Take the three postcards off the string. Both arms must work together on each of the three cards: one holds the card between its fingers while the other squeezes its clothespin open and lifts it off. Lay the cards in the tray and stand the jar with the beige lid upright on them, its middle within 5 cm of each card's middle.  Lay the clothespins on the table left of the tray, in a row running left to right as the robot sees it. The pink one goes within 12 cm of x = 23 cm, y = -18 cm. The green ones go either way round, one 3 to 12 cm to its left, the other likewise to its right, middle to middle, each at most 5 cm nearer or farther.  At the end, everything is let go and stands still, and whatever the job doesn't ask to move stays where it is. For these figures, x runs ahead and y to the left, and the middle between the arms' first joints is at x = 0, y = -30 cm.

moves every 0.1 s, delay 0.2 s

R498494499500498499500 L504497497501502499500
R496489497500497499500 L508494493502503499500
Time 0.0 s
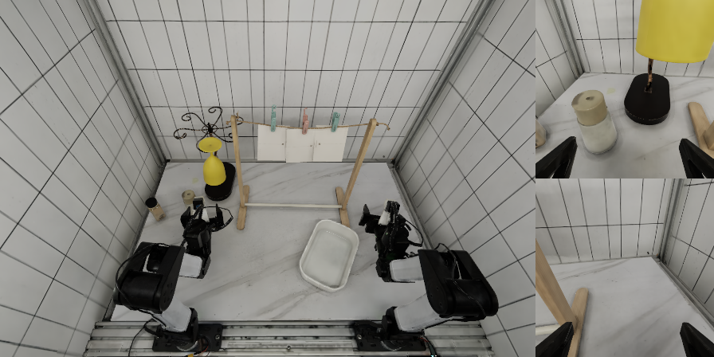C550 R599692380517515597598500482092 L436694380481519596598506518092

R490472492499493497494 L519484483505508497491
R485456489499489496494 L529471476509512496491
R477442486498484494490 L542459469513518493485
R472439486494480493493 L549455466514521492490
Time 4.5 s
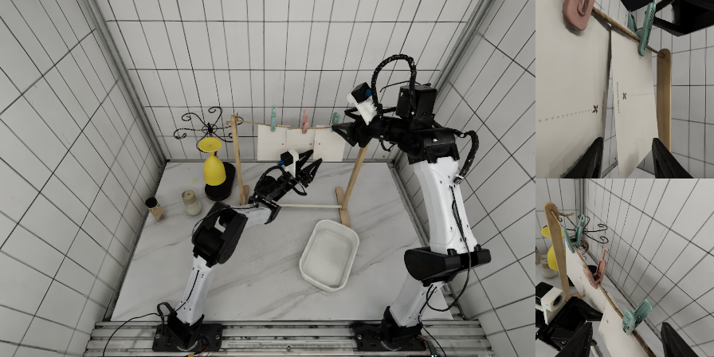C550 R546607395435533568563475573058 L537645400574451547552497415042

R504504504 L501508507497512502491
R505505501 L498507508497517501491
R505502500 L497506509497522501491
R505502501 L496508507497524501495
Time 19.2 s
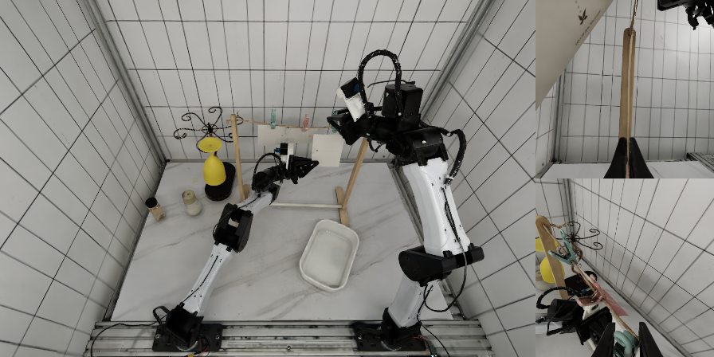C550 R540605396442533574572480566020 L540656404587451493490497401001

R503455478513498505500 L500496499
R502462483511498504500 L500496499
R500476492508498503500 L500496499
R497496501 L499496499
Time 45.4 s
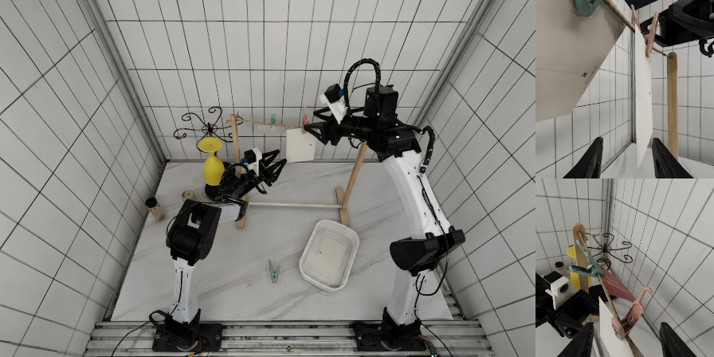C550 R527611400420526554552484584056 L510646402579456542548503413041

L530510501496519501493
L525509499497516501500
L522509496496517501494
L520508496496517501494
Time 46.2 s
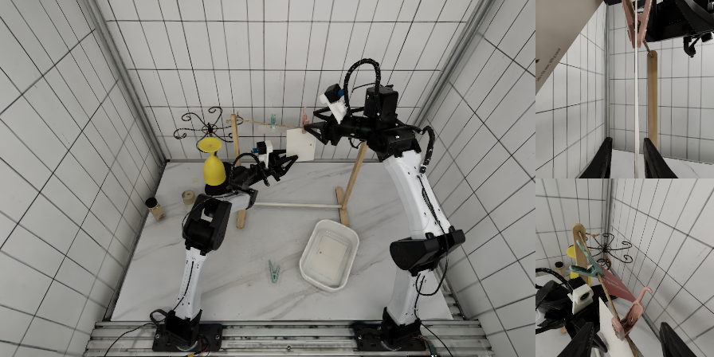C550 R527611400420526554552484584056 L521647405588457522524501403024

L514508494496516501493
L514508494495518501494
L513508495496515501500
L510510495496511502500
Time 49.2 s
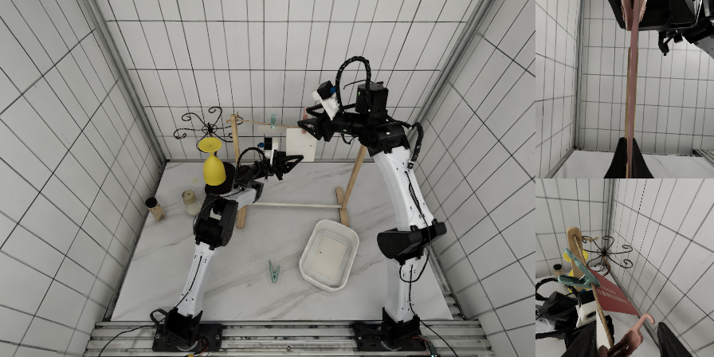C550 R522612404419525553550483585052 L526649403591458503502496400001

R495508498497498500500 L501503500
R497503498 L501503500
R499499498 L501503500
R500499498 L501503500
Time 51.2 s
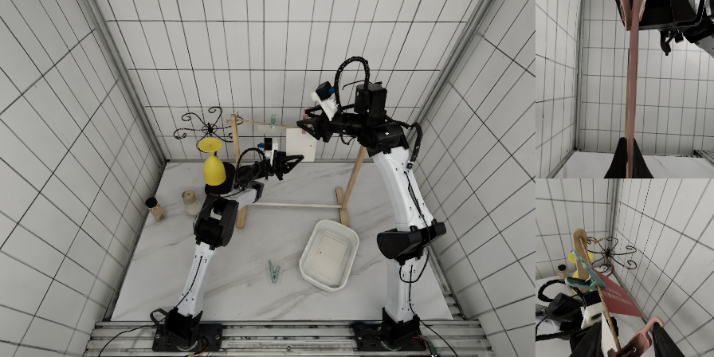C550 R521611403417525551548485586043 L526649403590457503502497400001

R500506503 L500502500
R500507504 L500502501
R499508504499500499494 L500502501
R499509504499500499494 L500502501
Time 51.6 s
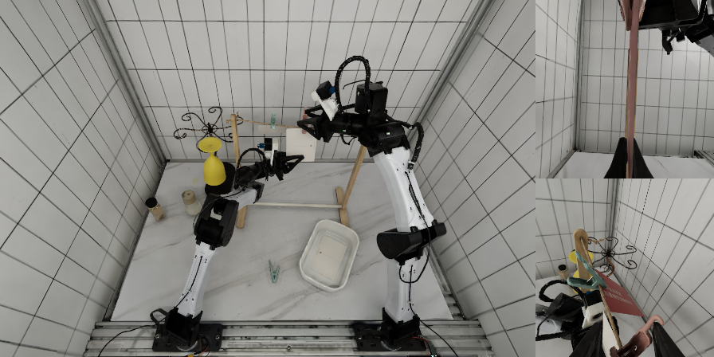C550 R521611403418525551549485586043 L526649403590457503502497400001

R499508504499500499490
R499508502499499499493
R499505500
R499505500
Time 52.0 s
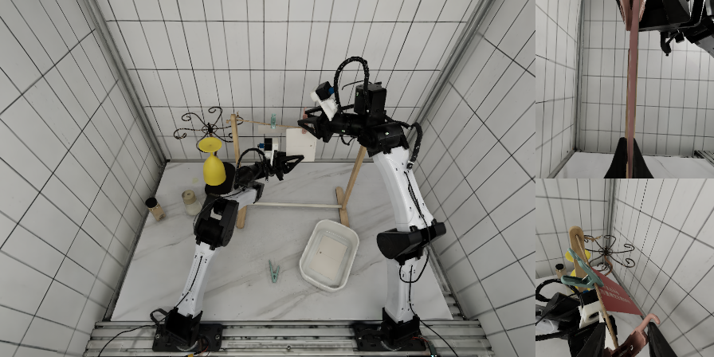C550 R521612404419526552550485585034 L526649403590457503502497400001

R499505500
R499506500
R499505500499499500494
R499505500498499500494
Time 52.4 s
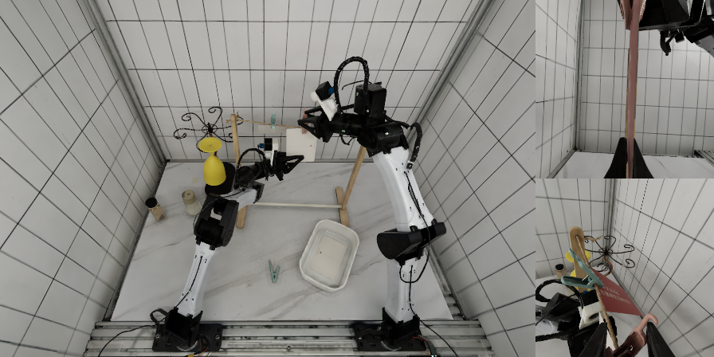C550 R521612404418525552549484586033 L526649403590457503502497400001

R500506500498499499495
R500506501 L499494500
R501506501 L497487499502498497500
R501506502 L497485498503498497500
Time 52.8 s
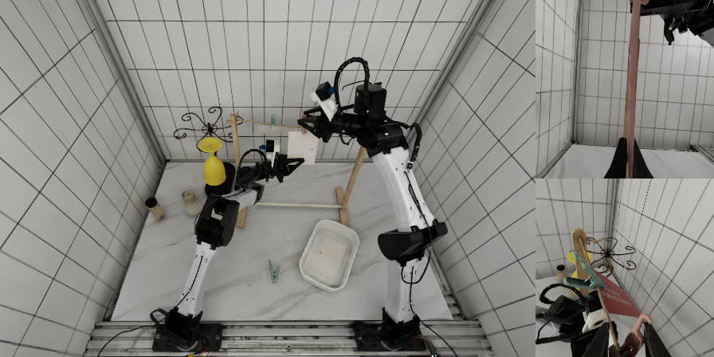C550 R521612403417524551548484586029 L527653403592460503500494400001

R500506503498501500494 L497486498503498497500
R500506502498501500494 L497485498503498497500
R500506503498501500495 L497486498503498497500
R501506503 L497486497503499497500
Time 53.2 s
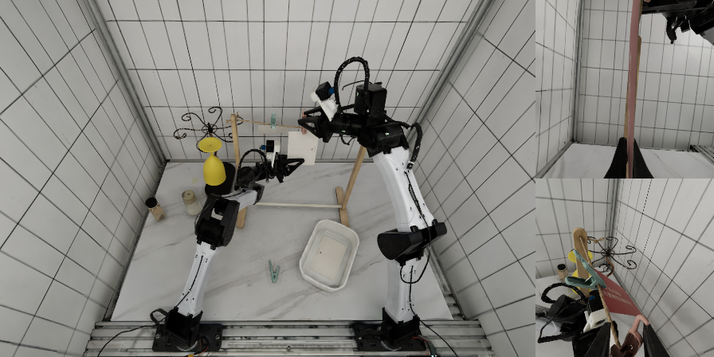C550 R521612403417524550547484587025 L527653404592460503501493400001

R502506503498502499500 L498486496504499498500
R502506503498502499500 L498488496503500499500
R501506503498501499494 L498490497
R501506502498501499494 L499493498
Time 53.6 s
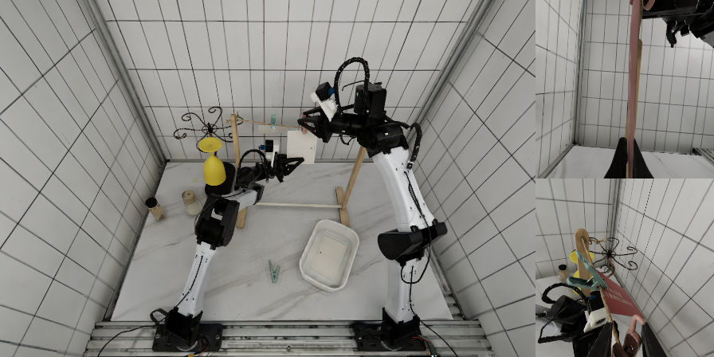C550 R521612403417524550547483587024 L527652404591459504502494400001

R501505502498501499495 L500493497
R502505503 L500496498
R501504503
R501504503 L500503501
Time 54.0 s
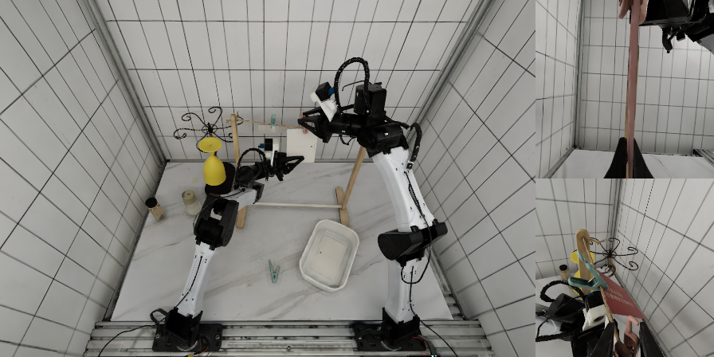C550 R520612403416524549547484587021 L527649403591458503502496400001

R501504503499501499494 L501503501
R501504502499501499494 L501503501
R500504502499501500494 L501503500
R499504502499500500504 L501503501
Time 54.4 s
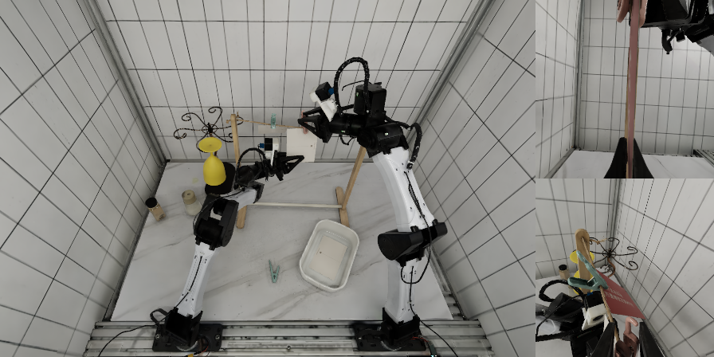C550 R521612403417524550547484587019 L527649403591458503502496400001

R500504502 L501503501
R500504502 L501503501
R499504502 L501503500
R499504502 L501503500
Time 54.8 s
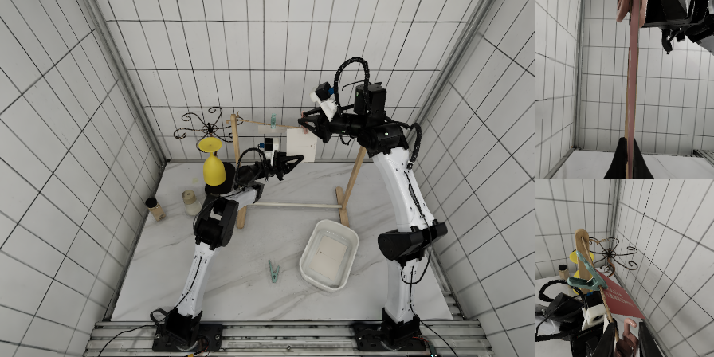C550 R521612403417524550547484587019 L527649403591458503502496400001

R499504502 L500503501
R500504502 L500503501
R500504502 L500503500
R499503501 L501503500
R499504501 L501503500
R499504501 L500503500
R500504502 L500503500
R500504502 L500503500
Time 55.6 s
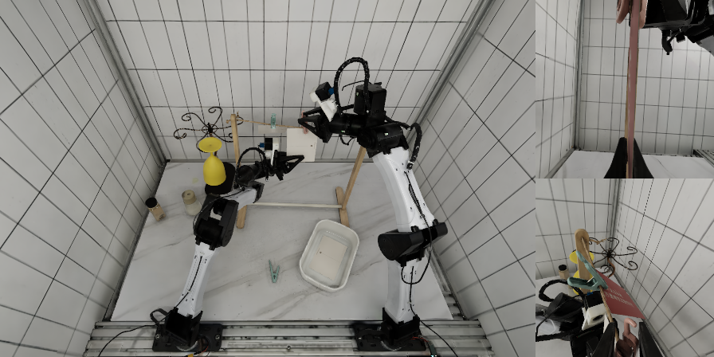C550 R521612403417524550547484587019 L527649403591458503502496400001

R499504502 L501503500
R499503501 L501503500
R499504502 L501503500
R500500501500502501500 L500503500
R500497500501504502500 L500504500
R501494500502505504500 L500505500
R502491501503507505500 L500507500
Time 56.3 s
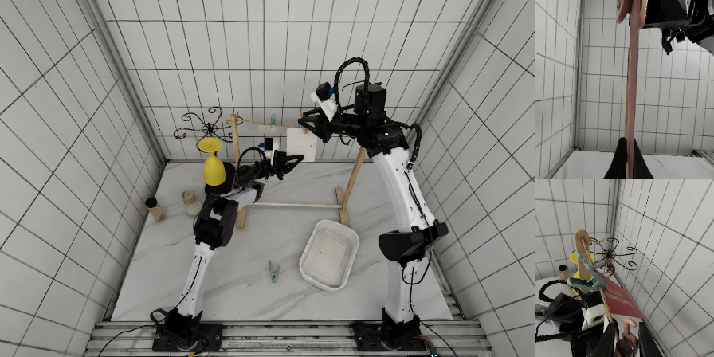C550 R521612403417523551548484586019 L527649403591458503502496400001

R502485499503507505500 L500509500
R503479498504507505500 L500512500498500501500
R503472496505507505500 L501515500496500501500
R504465493506506506500 L501518501495500502500
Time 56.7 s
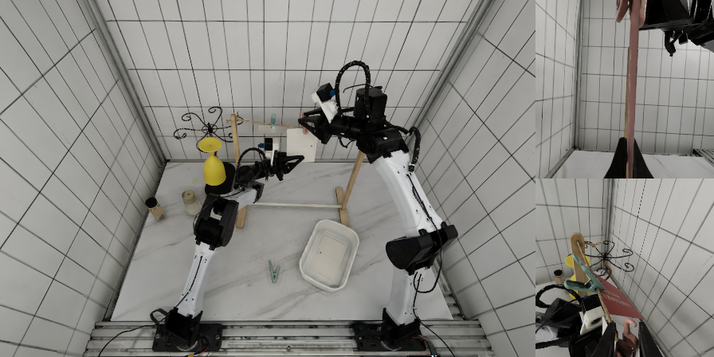C550 R521611403419521555553486583019 L527649403591458503501496400001

R504457489508506506500 L501520501494500502500
R504450485509505506500 L500520502493499502500
R504447479510503506500 L500519503493499502500
R503444474512500506500 L500516504493499501500
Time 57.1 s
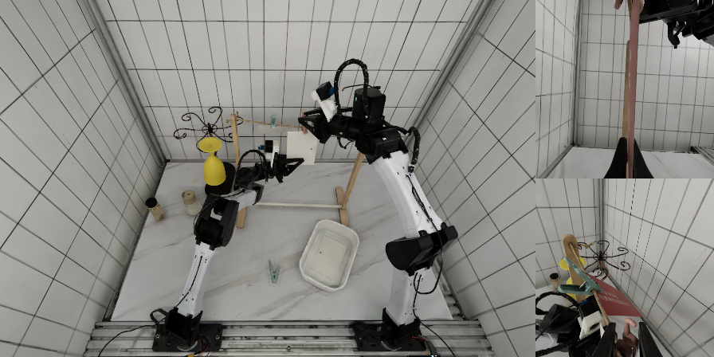C550 R521611403423523559558490581019 L527652402591459503501495400001

R501442469514498507500 L500511503495498501500
R500442470515497507500 L500510503495498501500
R500441467515496507500 L500509504496498500500
R499440464516496507500 L499504504497498500500
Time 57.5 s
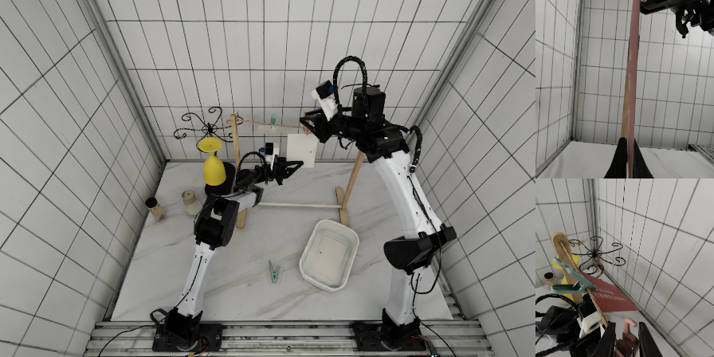C550 R522612404427526563563491577019 L527656402592461504501491400001

R499438462516495508500 L499503504497498500500
R500438463516495508500 L499503504497498500500
R500438463516495508500 L500503503497498500500
R500438463516495508500 L500502503
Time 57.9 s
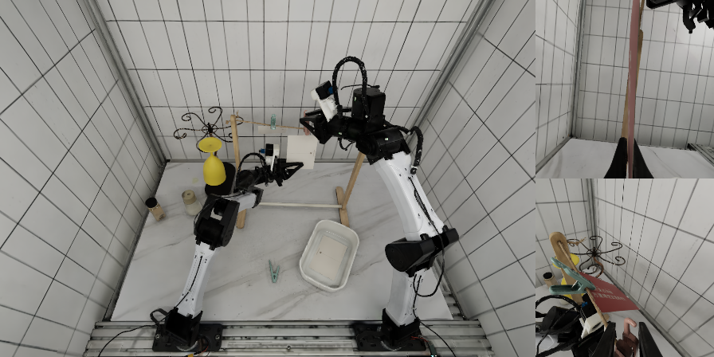C550 R522611402427527563564491577019 L527656402592461504501491400001

R500438463516494508500 L499500503
R500437464516494508500 L499497503
R500438466516494508500 L499495502
R500438466516494508500 L499495500
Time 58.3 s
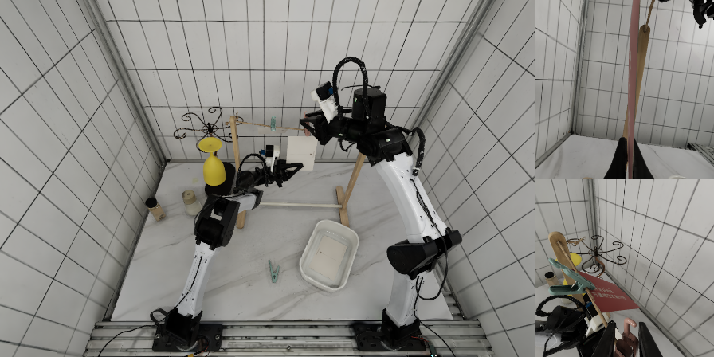C550 R522611401428527564564491576019 L527658403592462506502488401001

R500438466516494508500 L499495499
R500438466516494508500 L500495499
R500438466516494508500 L500495498
R500438466516494508500 L500494498
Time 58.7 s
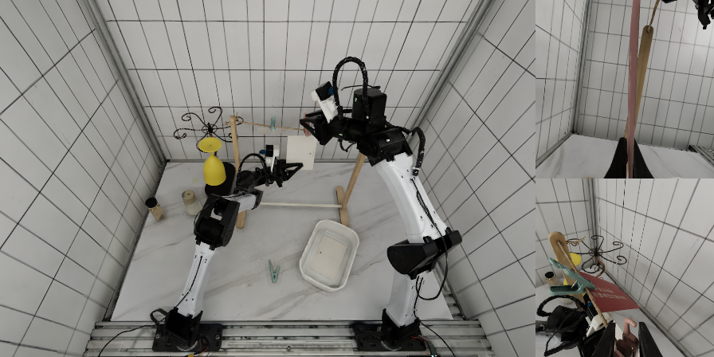C550 R522611401428527564564491576019 L527659403592462507503487401001

R500439468516495508500 L499495499
R501445473515495508500 L499495499
R502458482512497506500 L499495499
R501478496508499504500 L500495498
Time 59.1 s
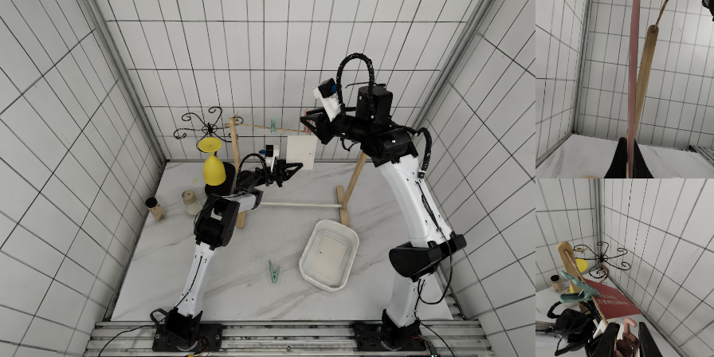C550 R522603395425522562562489578019 L527659403592462507503487401001

R499498508503501501500 L500495498
R498511513 L500497499
R498514513497502499500
R498515512497501498500
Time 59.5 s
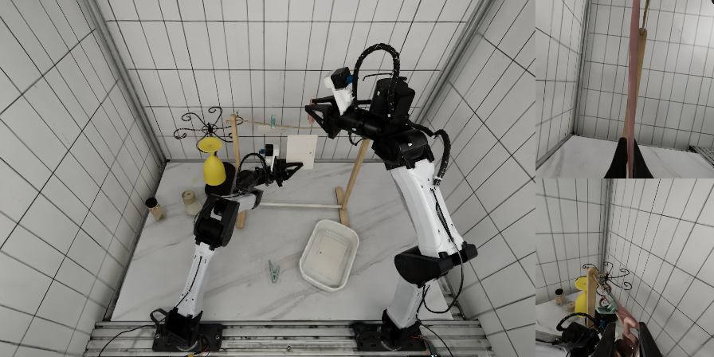C550 R522591389422510562560484578019 L527657403592461507503488401001

R499515511497501498500
R500512509497501498500
R501506505
hold
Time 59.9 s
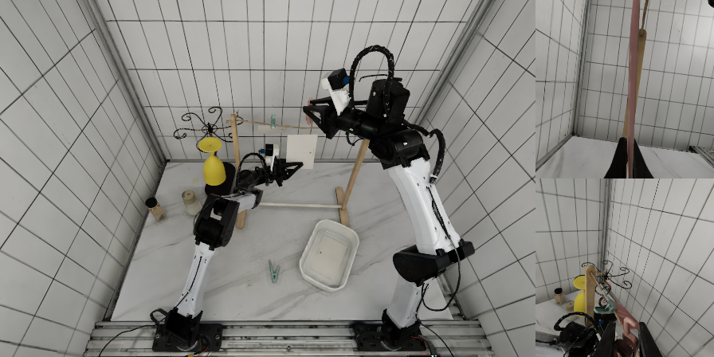C550 R521594391422512562560485579019 L527657403592461507503488401001

R502497498
R503494496
R502495496
R502496497
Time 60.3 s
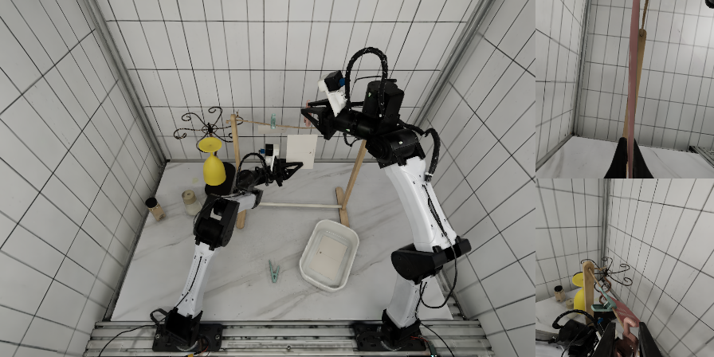C550 R521596393422514561560486579019 L527657403592461507503488401001

R501499498
R501499498
R501499499
R501498499
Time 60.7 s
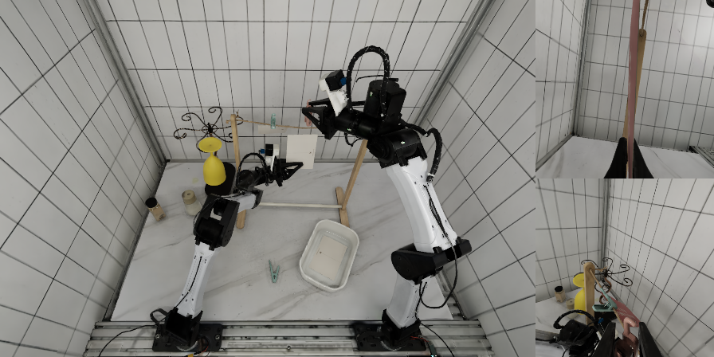C550 R521596392422514561560486579019 L527657403592461507503488401001

R501498499
R501498496 L500501496
R501498493 L500502492499498500500
R500499485 L501505481498495501500
R500497477 L502506470497491501500
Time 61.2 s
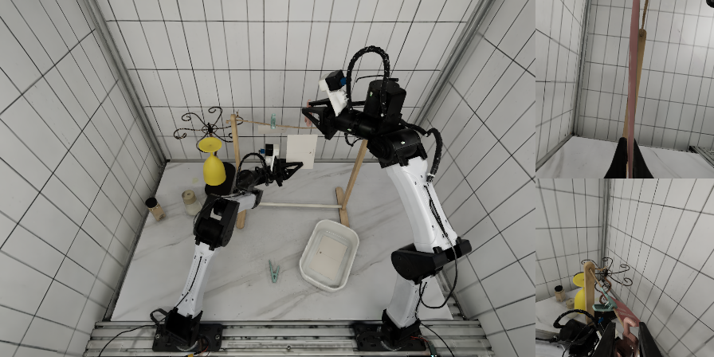C550 R521596392422514561560486579019 L526658403592462507503488401001

R501493468 L504502458500488501500
R500489462504500502500 L505499452502486501500
R504494464502501501500 L508504451500484505500
R509500470500503500500 L510509453496483509500
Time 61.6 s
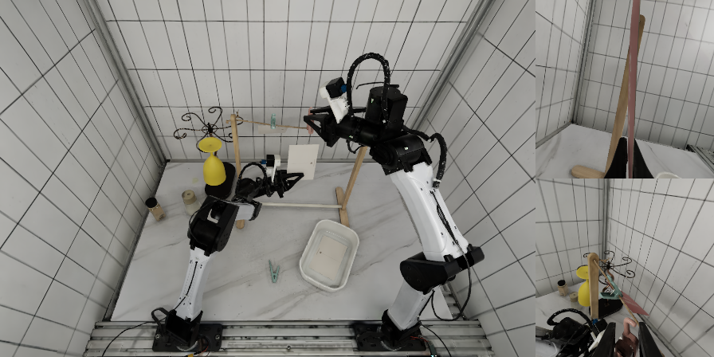C550 R522599385424518562561487579019 L528662390593466517510481402001

R517512480496505497500 L516517455486484518500
R522524486492506495500 L521524457478485526500
R527534490488506493500 L524534458469485534500
R531541492485507491500 L525547458463486540500
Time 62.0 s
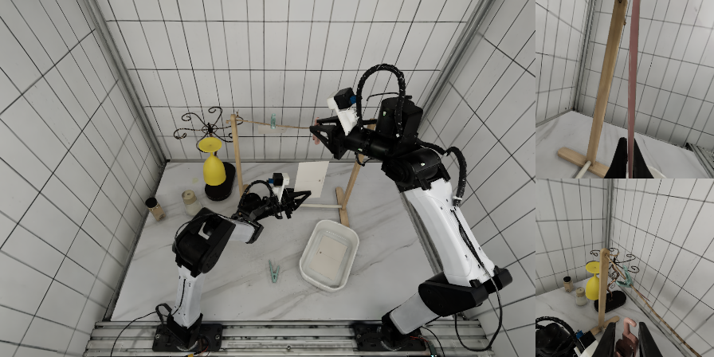C550 R526600376425520564562487577019 L534662372593480529524474406001

R534544492484508490500 L523564457457486545500
R534546490483507490500 L521576456454486548500
R533547488483507490500 L517578454454485548500
R534546488483506490500 L513576449455485547500
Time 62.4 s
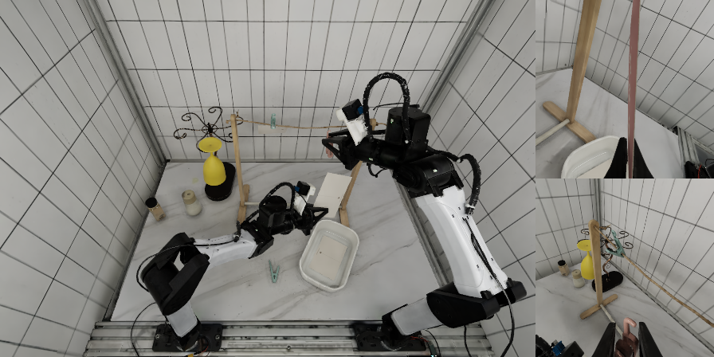C550 R536609375433533566567491573019 L545665357592514536539458418001

R533545487483506489500 L508576451459486543500
R534545487483506489500 L504580453462486540500
R533546486482506490500 L494572464470488534500
R534547485482506490500 L490555473478490526500
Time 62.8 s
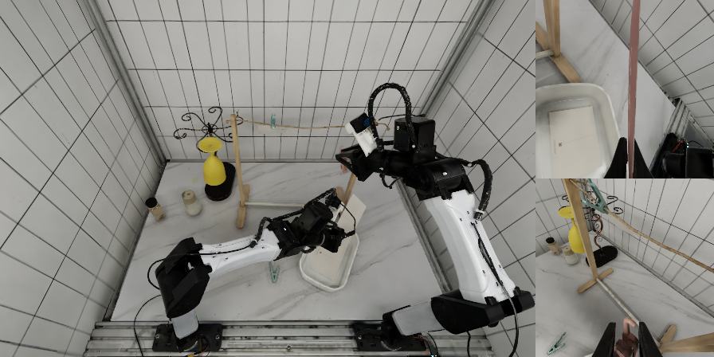C550 R548622373444552564573495568019 L557680340573562526564449442001

R534546485483506490500 L488534486486492516500
R533545484483506490500 L490521494492494510500
R530540485484505491500 L493515498495496506500
R527536486486504492500 L497513499497497504500
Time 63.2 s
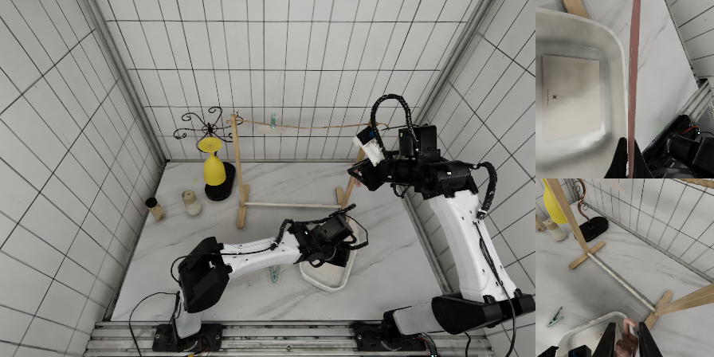C550 R559635370455567559578499562019 L556690333559579518576454454001

R520528488489503494500 L498512500498498503500
R513523489491502495500 L499511500498498503500
R506514491494500497500 L499511501498498503500
R503510493496500498500 L499508500
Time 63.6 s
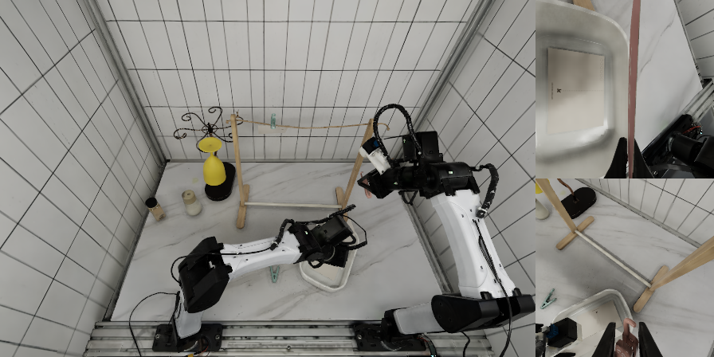C550 R567642368463576553581499558019 L555691333557580518578454456001

R501508494497500499500 L500503500
R501507495497500500500
R500507495497500500500 L501498501
R500506495
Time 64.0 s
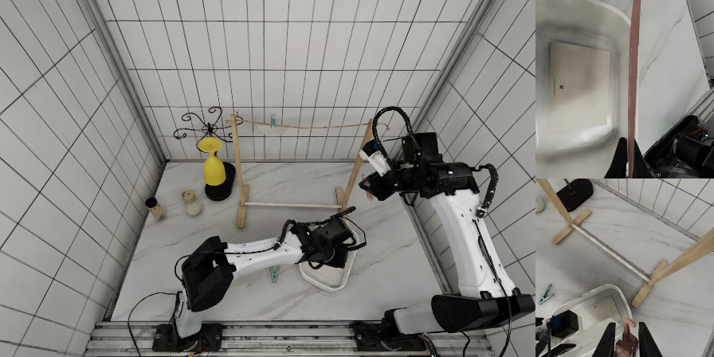C550 R567643368464577553581498558019 L554694333555582518579456458001

R500505495
R500502496
R500500498
hold
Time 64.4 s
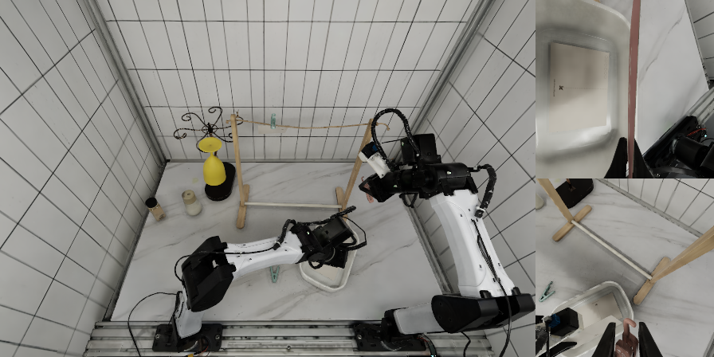C550 R567645367464578551581500558019 L555693333555581518579455458001

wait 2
L500504500
L500507500
L500518500
L500529500
L499544500500499501500
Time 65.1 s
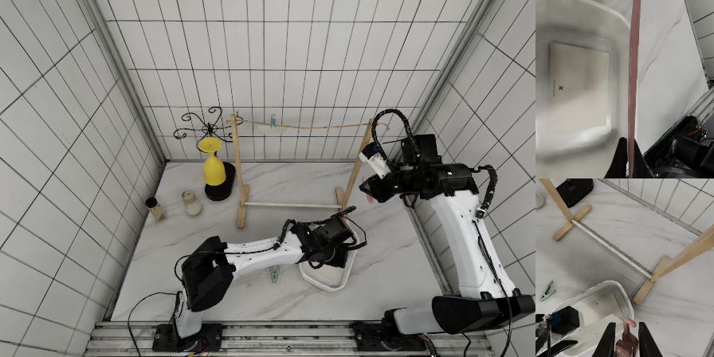C550 R568645366464578551581500558019 L555693333556581518579455458001

L499552500
L501547501
L502537502
L503524502501499497500
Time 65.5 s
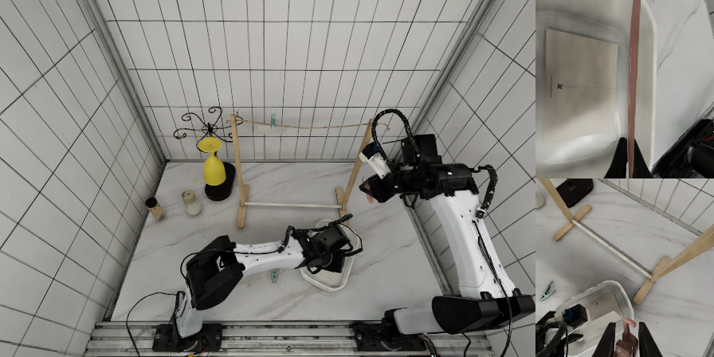C550 R568645366464578551582500558019 L554705333554583517580457459001

L502516502501499497500
L501512501501499498519
L499510500501499499519
L498510499500499500540
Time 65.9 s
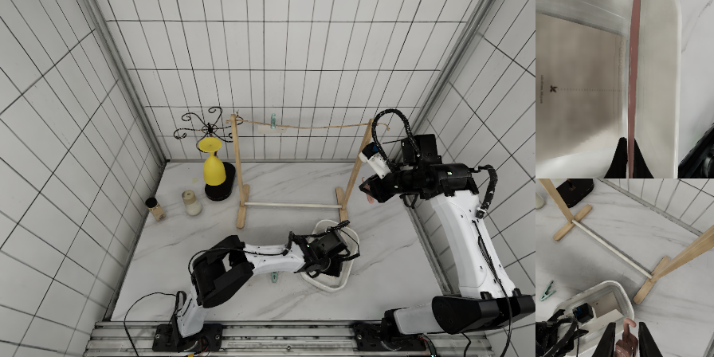C550 R568645366464578551581500558019 L555712333555582518580456459003

L496510499500499500530
L496510499499499501518
L495510498
L495510498
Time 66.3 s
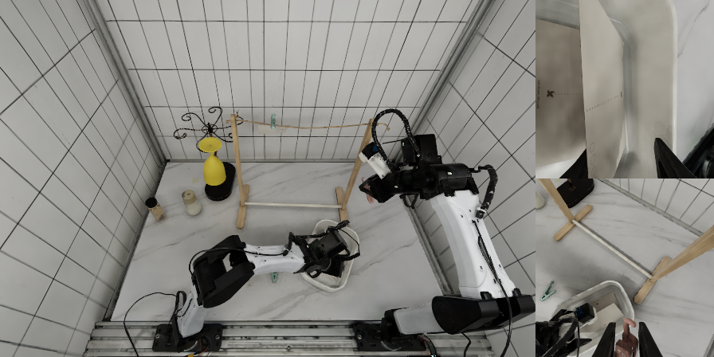C550 R567645366464578551581500558019 L556712334556581519579455458048

L496509498
L497506499
L498500505500500500512
L498495510500500499512
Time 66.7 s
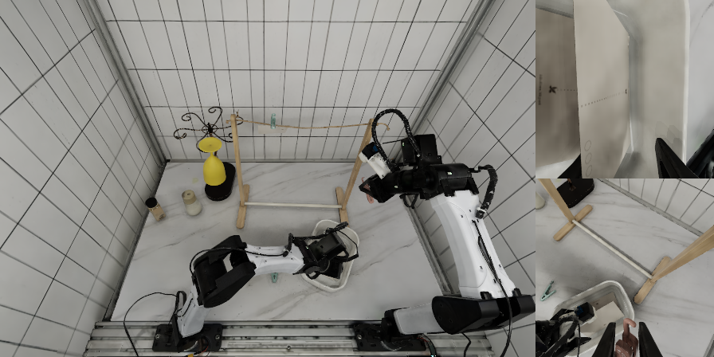C550 R567645366464578551581500558019 L555714333555582519580456459048

L496491517501500499507
L495487523
L495484526
L497480526
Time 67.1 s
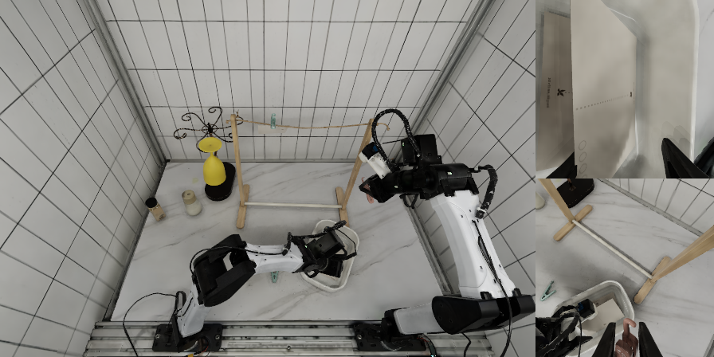C550 R567645366464578551581500558019 L553715337554582520581456461060

L497479525500504500500
L496481523500504500500
L492478516499504501500
L488474509499504501500
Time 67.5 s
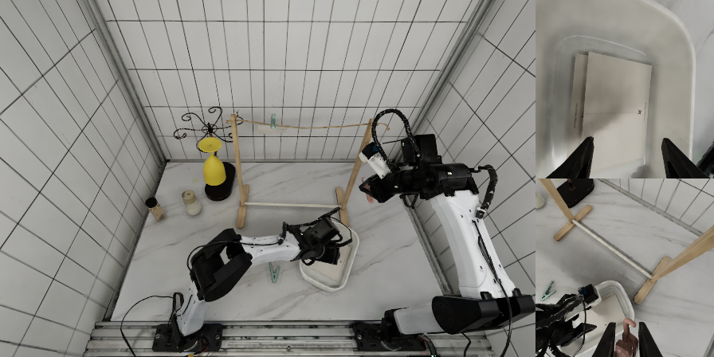C550 R567645366464578551581500558019 L552709346555581522581455462060

L480460502502505501500
L474445499505505500500
L461424502514507498500
L450413506521508497500
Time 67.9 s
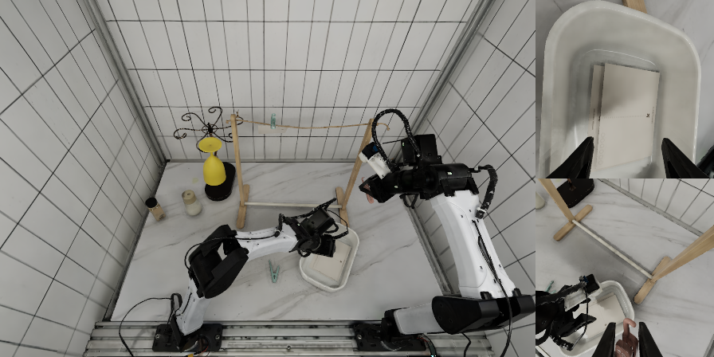C550 R567645366464578551581500558019 L547707348552583520582457462060

L439415509526509499500
L435421512529509502500
L436426513531510504500
L437429512531510505500
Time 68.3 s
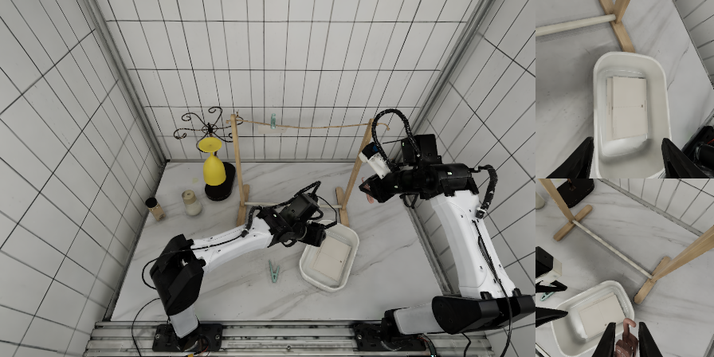C550 R567645366464578551581500558019 L531679351558574535578463449060

R493503497499500500500 L440430514531510505500
R487507495497501499500 L443430515531510505500
R470517487494504498500 L450430519530511505500
R456527480490508496500 L457427522530512504500
